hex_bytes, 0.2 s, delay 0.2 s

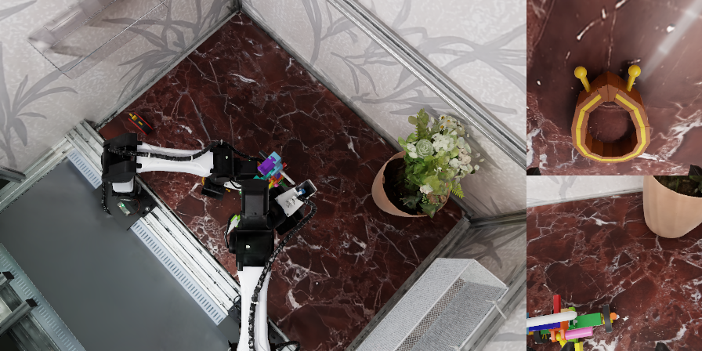R 80 858 126, 58 68 45, 58 4 -81, 46. L -150 1100 225, -19 98 5, -28 -1 -96, 87. Camera 1166, 0 98 21, 100 0 0

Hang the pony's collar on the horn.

8008008008008008008327FA80080181280180D10A
